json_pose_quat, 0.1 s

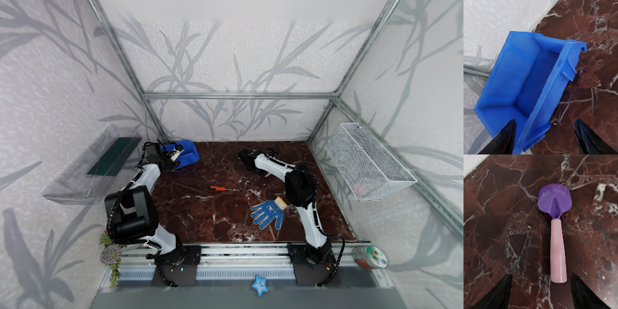R 439 -148 74, 42 -57 -71, -85 -53 -7, 62. L 453 395 148, 73 -6 -68, -50 -73 -46, 60. Camera -45 62 789, 64 0 -77, -1 -100 0
{"right": {"position": [0.439, -0.148, 0.074], "rotation": [0.158, 0.801, -0.459, 0.350], "gripper": 0.062}, "left": {"position": [0.453, 0.395, 0.148], "rotation": [0.117, -0.850, 0.346, -0.380], "gripper": 0.060}}

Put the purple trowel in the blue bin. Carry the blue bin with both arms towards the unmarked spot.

{"right": {"position": [0.423, -0.158, 0.071], "rotation": [0.197, 0.800, -0.457, 0.335], "gripper": 0.060}, "left": {"position": [0.471, 0.399, 0.143], "rotation": [0.135, -0.763, 0.514, -0.368], "gripper": 0.056}}
